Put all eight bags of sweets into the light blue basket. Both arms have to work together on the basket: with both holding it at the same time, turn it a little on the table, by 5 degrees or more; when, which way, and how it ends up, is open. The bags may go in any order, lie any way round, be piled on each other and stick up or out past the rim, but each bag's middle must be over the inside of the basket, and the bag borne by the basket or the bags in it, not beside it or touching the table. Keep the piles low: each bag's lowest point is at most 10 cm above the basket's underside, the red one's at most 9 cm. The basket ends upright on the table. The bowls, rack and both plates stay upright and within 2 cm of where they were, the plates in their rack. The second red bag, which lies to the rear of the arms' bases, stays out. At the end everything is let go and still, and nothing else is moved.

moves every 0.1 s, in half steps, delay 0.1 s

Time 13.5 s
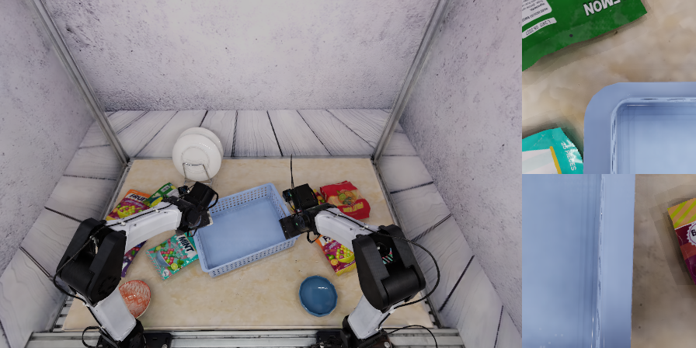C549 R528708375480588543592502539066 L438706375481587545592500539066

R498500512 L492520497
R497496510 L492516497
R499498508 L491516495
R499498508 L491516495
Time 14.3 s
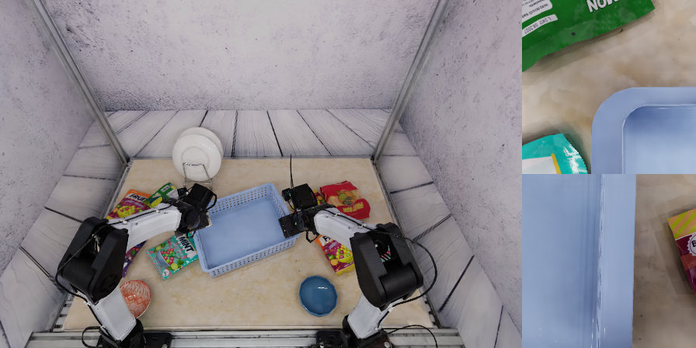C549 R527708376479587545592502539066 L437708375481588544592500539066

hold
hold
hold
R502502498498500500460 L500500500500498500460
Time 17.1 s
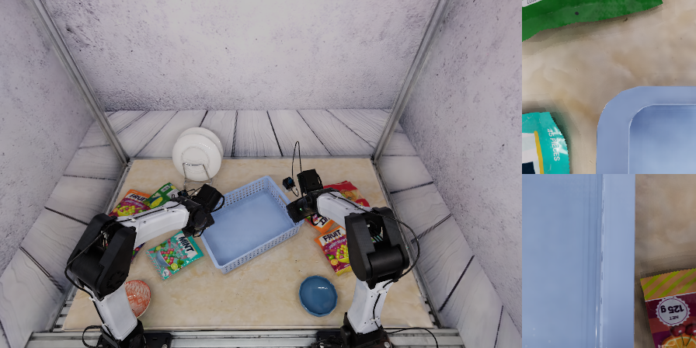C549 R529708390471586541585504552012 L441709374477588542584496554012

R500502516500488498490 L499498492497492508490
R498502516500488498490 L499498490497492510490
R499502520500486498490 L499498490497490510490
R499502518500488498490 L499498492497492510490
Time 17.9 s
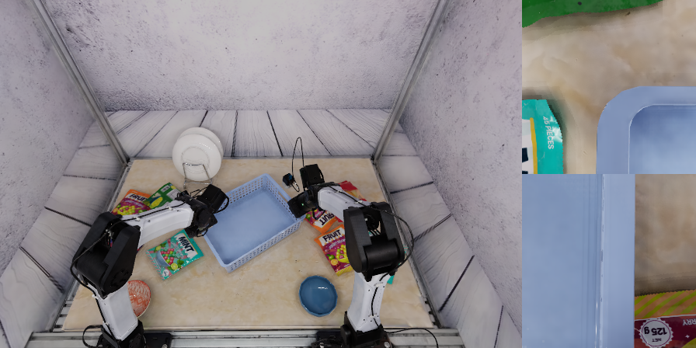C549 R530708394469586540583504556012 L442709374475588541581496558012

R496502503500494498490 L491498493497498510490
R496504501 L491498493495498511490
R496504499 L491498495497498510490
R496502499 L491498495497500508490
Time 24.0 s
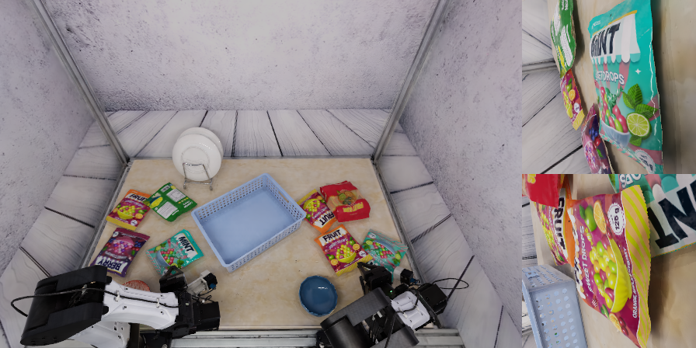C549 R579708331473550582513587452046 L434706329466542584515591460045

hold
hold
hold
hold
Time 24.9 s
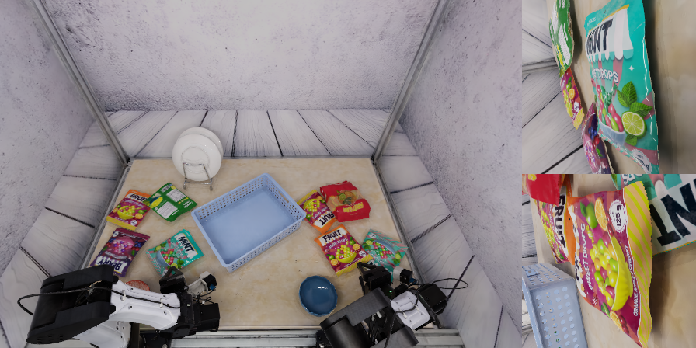C549 R579708331472550582513587452046 L432710328464542584511591460045

L510532515503500492500
L512524514503502492500
L510518513503502492500
L508516513501502494500
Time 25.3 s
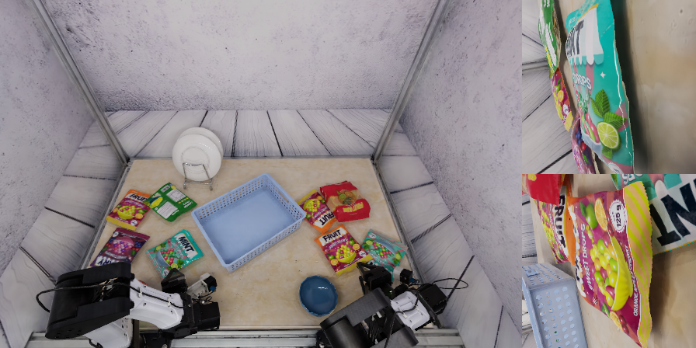C549 R579708331472550582513587452046 L432715330465542584513591460045

L506514513
L504514516
L504514516
L505514518
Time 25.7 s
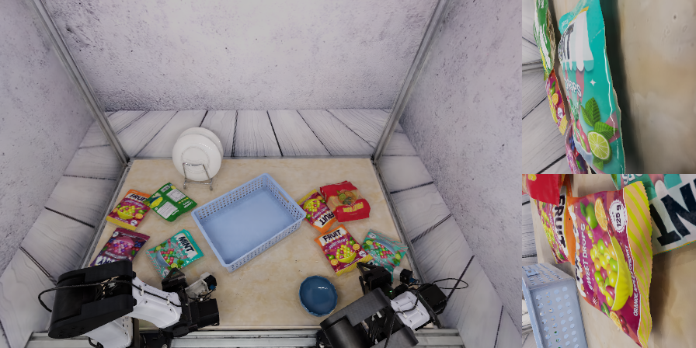C549 R579708331472550582513587452046 L431717331465543583514590460045

L503512524
L500510530
L499510538
L501510538497504494500
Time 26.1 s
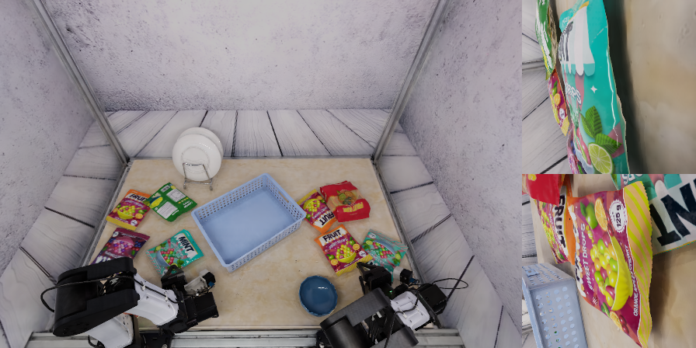C549 R579708331472550582513587452046 L429717335463539584512592463045

L507510535495506493500
L516510530493508491500
L520512525493510491500
L520512523492510489500
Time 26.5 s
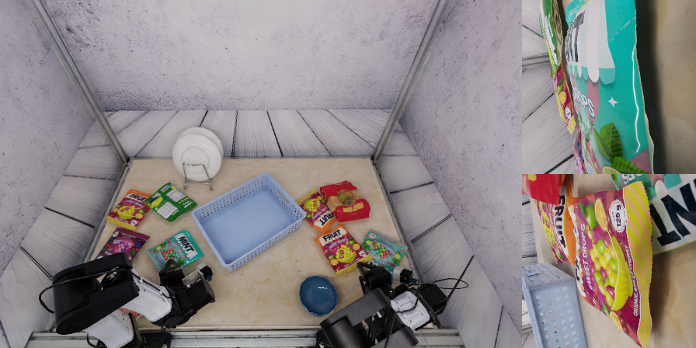C549 R579708331472550582513587452046 L427717339461538584511592463045

L517512522492510489500
L515512522492510489500
L515512522493510491500
L517512518495510491500
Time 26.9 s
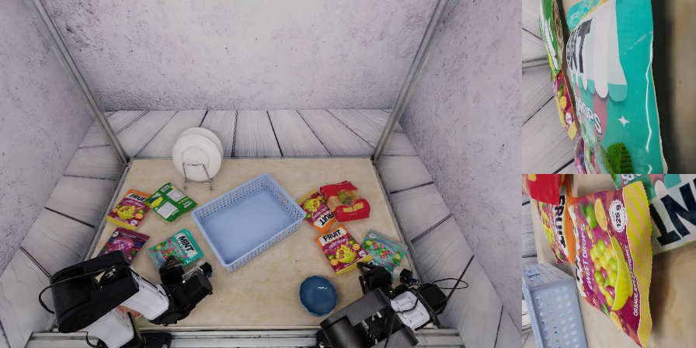C549 R579708331472550582513587452046 L426717341461539584512592463045

L520512513495510491500
L519512507495510491500
L519512505493508491500
L519512505494508489500
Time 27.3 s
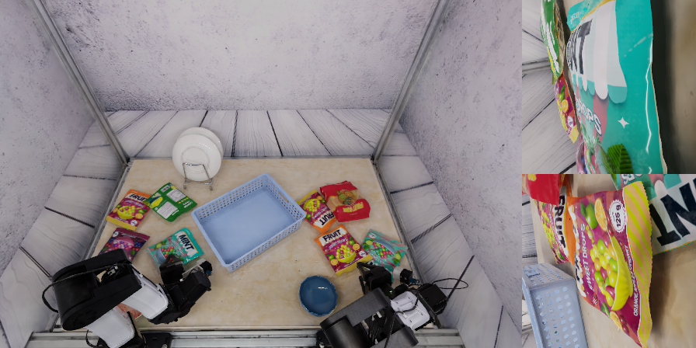C549 R579708331472550582513587452046 L426717343462538584511592463045

L519512505494508489500
L517512506495506491500
L515510504495506493500
L512510500495506495500
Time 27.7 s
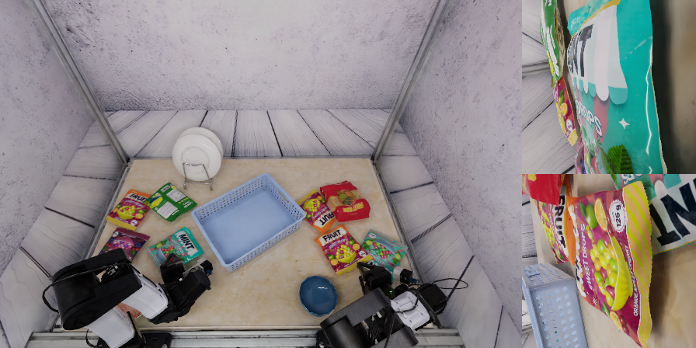C549 R579708331472550582513587452046 L426717343463539584512592463045

L510510499493504495500
L508510499493504495500
L506510497493504497500
L508510497493504497500
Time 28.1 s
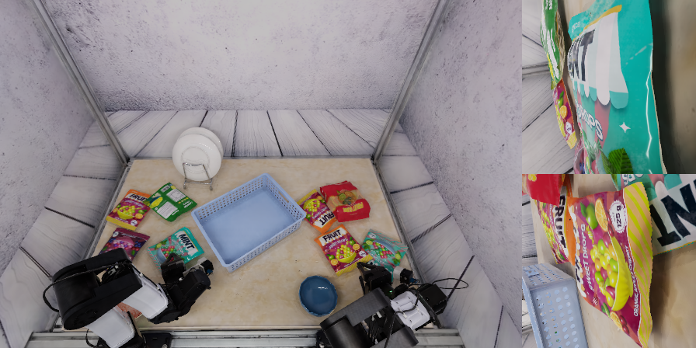C549 R579708331473550582513587452046 L427717344464539585513592463045

L506510497493504497460
L506510497493504497460
L500502498498500500475
L498498498500498502484
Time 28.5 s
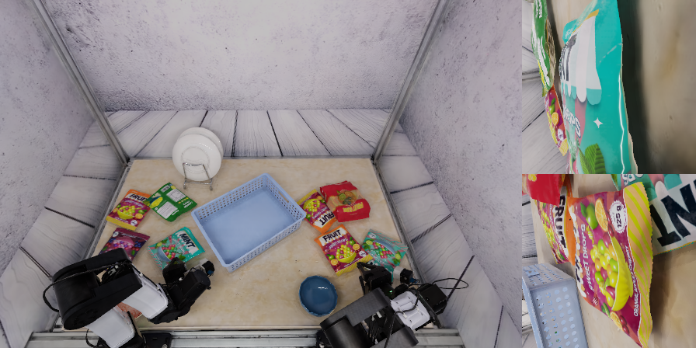C549 R579708331473550582513587452046 L428719343467543584514590460017

L496498499500498502484
L496498499500498502484
hold
hold
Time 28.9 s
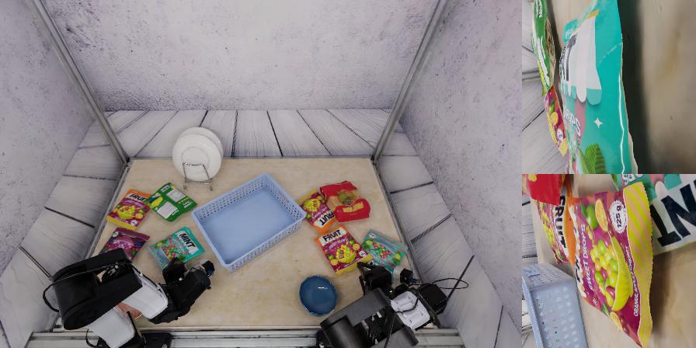C549 R579708331473550582513587452046 L428719343467543584515590460017

hold
hold
hold
hold
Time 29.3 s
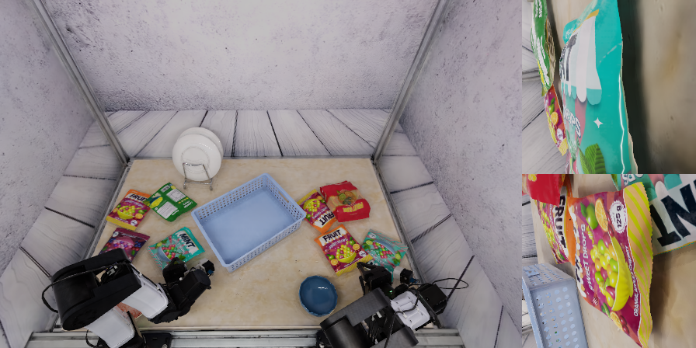C549 R579708331473550582513587452046 L428719343466543584515590460017

L493478495
L489456493
L487436492
L483424494
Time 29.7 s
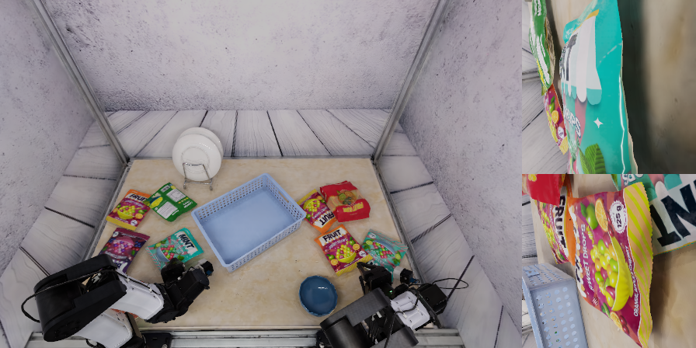C549 R579708331473550582513587452046 L428715342468545583515589457017

L481418497505496505490
L484412500505496505490
L489396506507496505490
L489384508507496505490
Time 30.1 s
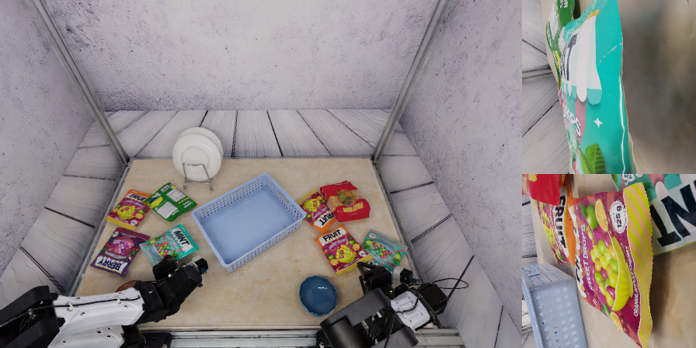C549 R579708331473550582513587452046 L426704340469546583515589456017

L500370514507496505490
L509362521507496505490
L529378532507510505490
L542396538508524503490
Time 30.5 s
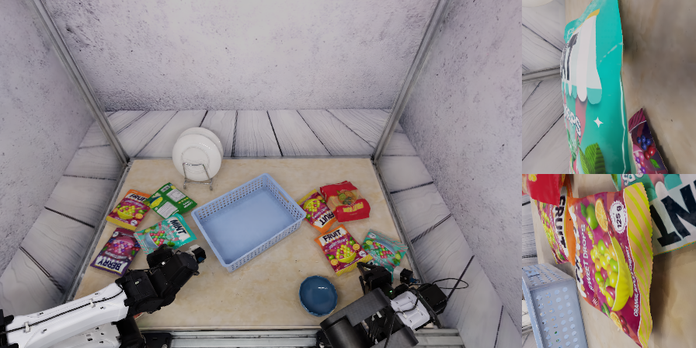C549 R579708331473550582513587452046 L428686342470546583514589456017

L557426542508536503490
L574434550512544498490
L593438559517550492490
L604438566520552485490
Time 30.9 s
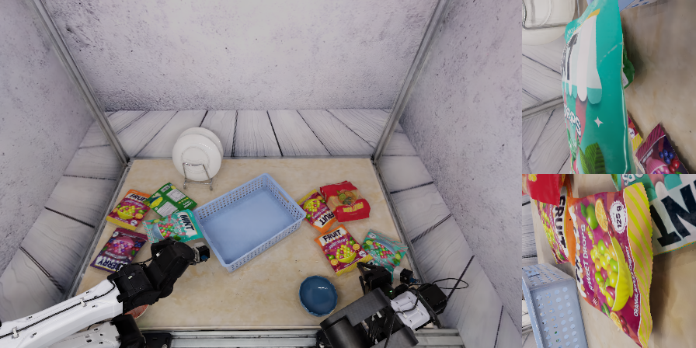C549 R579708331473550582513587452046 L434685345484551584499585448017

L611444567522554483490
L613450567524556482490
L612452565525556480490
L612454563525556480490
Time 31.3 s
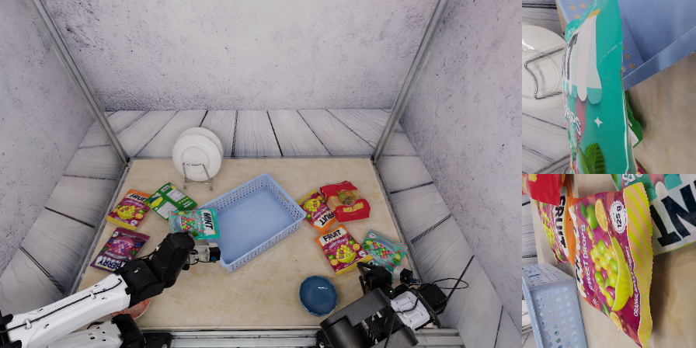C549 R579708331473550582513587452046 L445686350504555584488583446017

L610456561525556480490
L610454561525558478490
L610448565527558478490
L613440567531558475490
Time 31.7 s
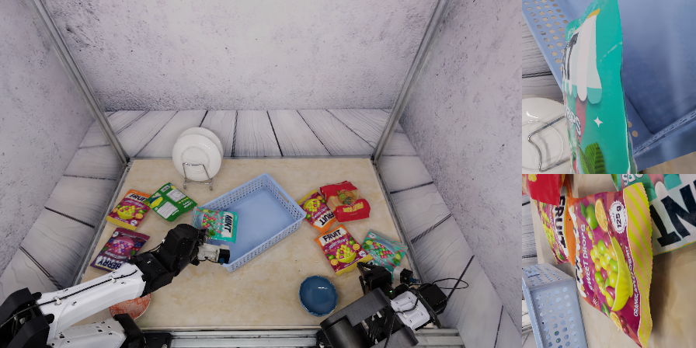C549 R579708331473550582513587452046 L458694356528559575475580446017

L615426572533560473490
L594406565536544473490
L593400570538544472490
L593404574536548473490
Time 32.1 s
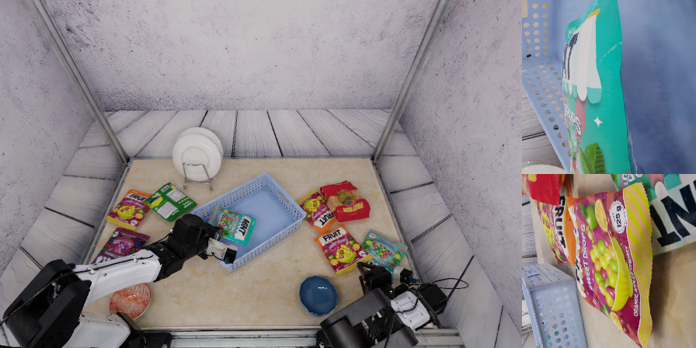C549 R579708331473550582513587452046 L468696360547559565467580451017

L599416583533554475490
L595420587531556477490
L591416584531558477490
L572414564531546479490
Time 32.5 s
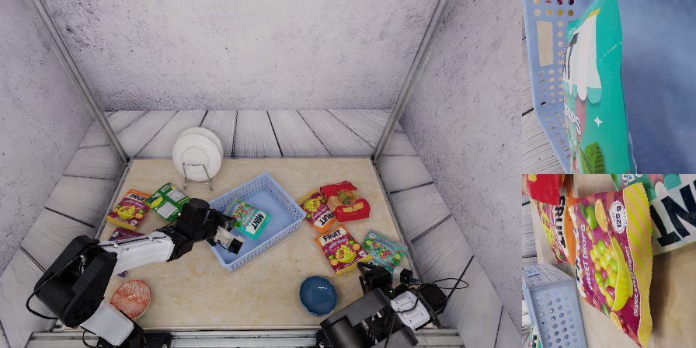C549 R579708331473550582513587452046 L479696371564556552462582458017

L559420556530542482490
L547432548526538484490
L544442550522536487490
L535446549522532487490
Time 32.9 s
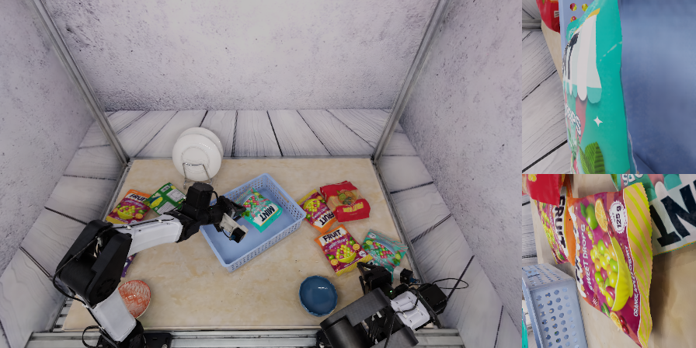C549 R579708331473550582513587452046 L485692377574552543460585467017

L527448534521524489490
L525452531521520489490
L521454531521516489490
L522456537521514489490
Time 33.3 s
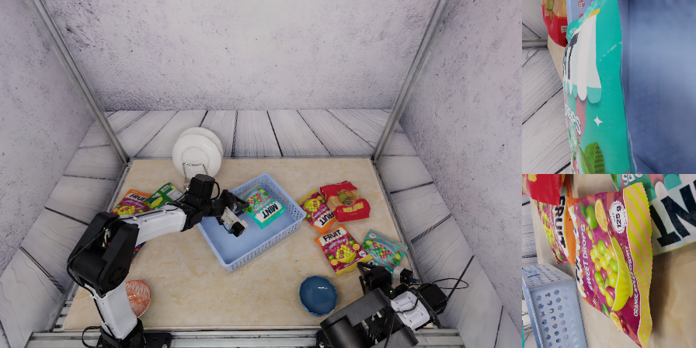C549 R579708331473550582513587452046 L487691380579551535458586471016

L518456540521512489490
L518456542521512489490
L518454542523512489490
L515456536523510489490
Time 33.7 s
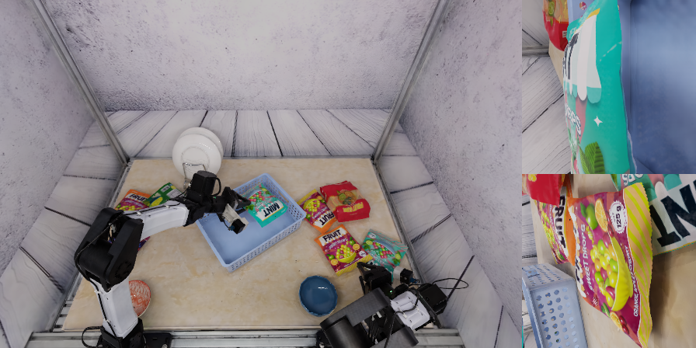C549 R579708331473550582513587452046 L488691383580550532457586472016

L512458529521508489490
L512456525521506491490
L514456524521506491490
L514454526521504489490
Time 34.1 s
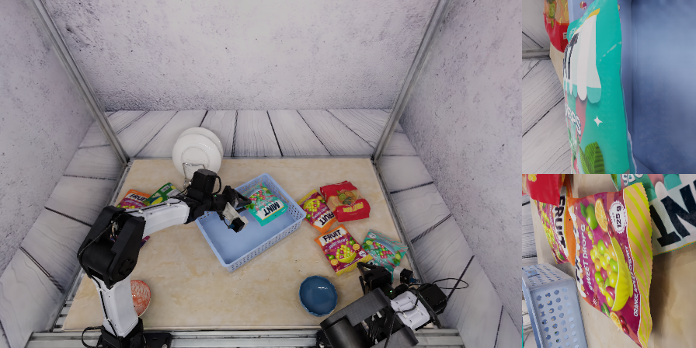C549 R579708331473550582513587452046 L488692383580551531457586472016

L514454526523504489490
L512458525521504489490
L509464521519502491490
L507474517513502494490
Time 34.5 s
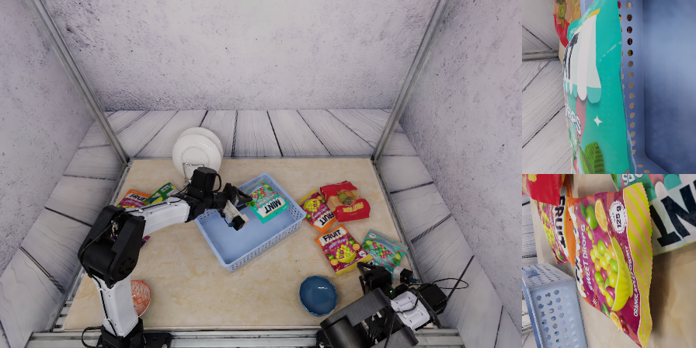C549 R579708331473550582513587452046 L489688385582546532459588478016

L504484512510500497490
L503492506
hold
hold
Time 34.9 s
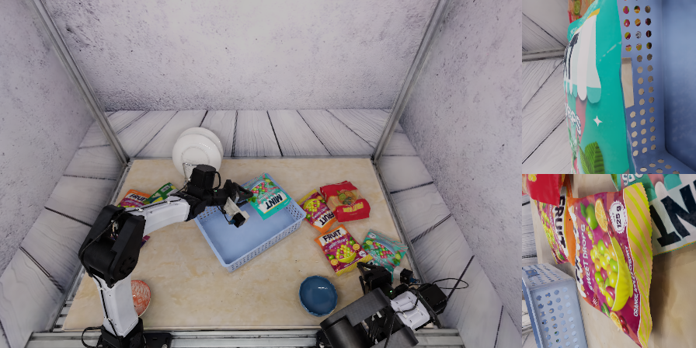C549 R579708331473550582513587452046 L490686387584543534461590482016

L498504498
L498506498
L498506498
L498506498
L498506498
L498506498
L498506498
L498506498
L498506498
L498504498
L498504498
L498506498
L498504498
R497520507500498500500 L500520502
R494538513500494500500 L501536504
R490550516500494500500 L503548510498502500490
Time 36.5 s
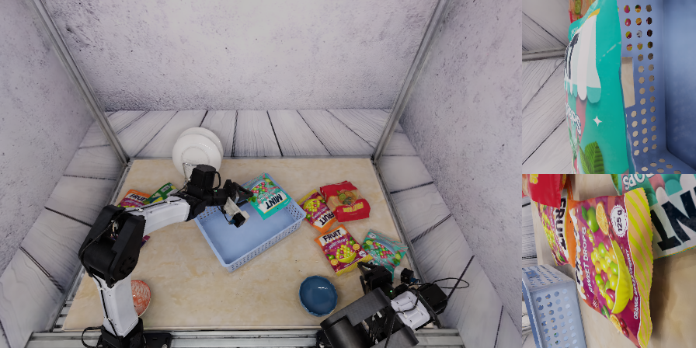C549 R579709332473550582515587453046 L490687387583544534460590481016

R488552514 L504556514
R494540513500498498500 L507550517
R502528516 L507540519506504497490
R500522514502498498500 L507534521510504497490
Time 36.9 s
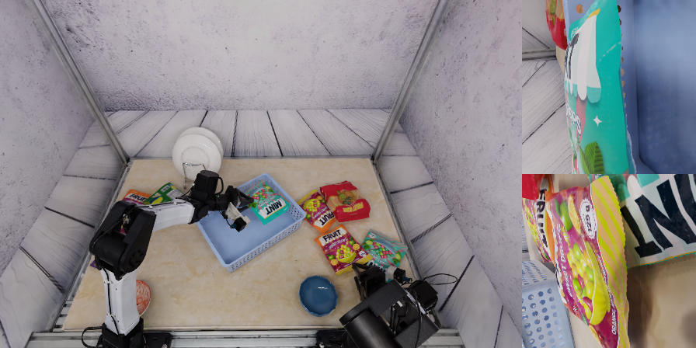C549 R577716334469550581515587452046 L490698388582547532459588478016

R495522511 L507532521509504495490
R493520509 L509530523509504495490
R489522510500498500500 L512528525509504495490
R486520516 L512526525509504495490
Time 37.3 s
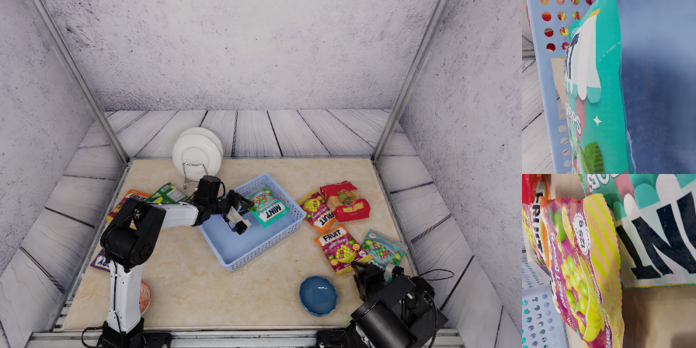C549 R578718336469550581516587453046 L490706390582547532458588477016

R485520520498498500500 L514522528511504492490
R484514531 L514512530513504492490
R487512534 L514502530513504492490
R488512530498506502500 L514494528513504492490
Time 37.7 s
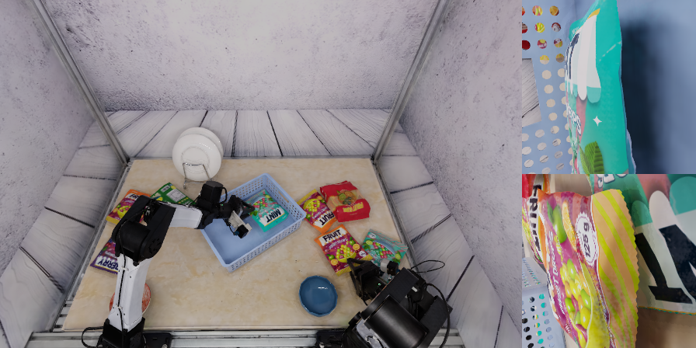C549 R574719341465549580519587455046 L490715392582548532458587476016

R493512521496508503500 L514486524513504492490
R496512517494508503500 L511490521511504492490
R494512513494508501500 L509492519509504495490
R493512511494506501500 L509496519507504495490
